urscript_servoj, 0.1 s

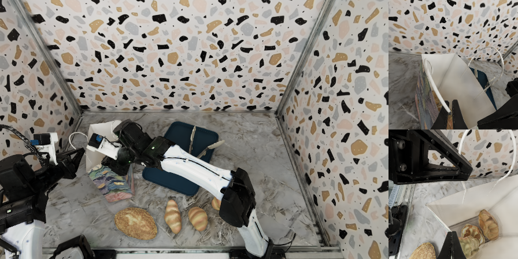R joints 59 118 116 -33 -22 -14, 239 220 273, 8 84 -54, 100 -9 0, 2. L joints 24 40 48 -29 43 -6, 254 296 314, 90 -35 -26, -26 -91 33, 4. Camera -137 -64 879, 65 -2 -76, -1 -100 1
servoj([1.0340, 2.0591, 2.0256, -0.5832, -0.3884, -0.2420]) # right
rq_move(250) # right
servoj([0.4242, 0.6942, 0.8377, -0.5146, 0.7542, -0.0963]) # left
rq_move(243) # left

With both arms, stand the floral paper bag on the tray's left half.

servoj([1.0287, 2.0757, 2.0871, -0.6356, -0.4023, -0.2510]) # right
rq_move(255) # right
servoj([0.4380, 0.7156, 0.8790, -0.5404, 0.7759, -0.0887]) # left
rq_move(255) # left
